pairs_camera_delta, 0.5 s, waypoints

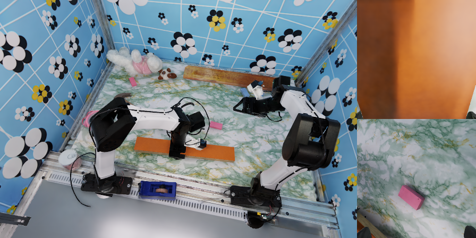R 289 -40 886, -57 14 81, 82 13 55, 89. L 0 133 887, -2 54 84, -11 83 -54, 89. Camera 851, 2 -54 -84

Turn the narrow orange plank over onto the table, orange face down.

R: position x=+0 y=+0 z=+0 grip=+1 | L: position x=+0 y=+5 z=+10 rotation rx=+0.0 ry=+0.5 rz=+0.2 grip=+1
